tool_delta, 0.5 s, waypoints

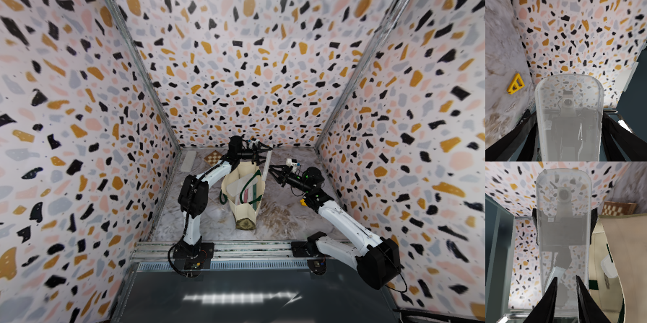R 145 564 423, -83 2 56, 1 100 -3, 27. L 144 563 521, 100 1 2, 1 -100 2, 74. Camera 885, 1 77 64, 100 -1 0

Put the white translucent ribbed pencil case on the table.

R500500500500500500485 L500500500500500500496
